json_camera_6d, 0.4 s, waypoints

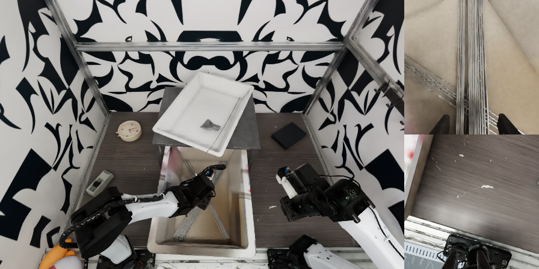R 275 236 686, -10 39 92, 95 -24 21, 20. L 6 242 884, 30 9 95, 86 42 -31, 50. Camera 903, 1 -61 -79
{"right": {"position": [0.275, 0.236, 0.686], "rotation": [-0.302, -0.889, 0.345, 0.948, -0.242, 0.206], "gripper": 0.020}, "left": {"position": [0.006, 0.242, 0.884], "rotation": [0.422, -0.905, -0.047, 0.856, 0.415, -0.308], "gripper": 0.050}}

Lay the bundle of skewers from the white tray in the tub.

{"right": {"position": [0.275, 0.236, 0.687], "rotation": [-0.296, -0.891, 0.345, 0.950, -0.238, 0.200], "gripper": 0.021}, "left": {"position": [-0.033, 0.252, 0.799], "rotation": [0.456, -0.886, 0.088, 0.858, 0.411, -0.307], "gripper": 0.052}}
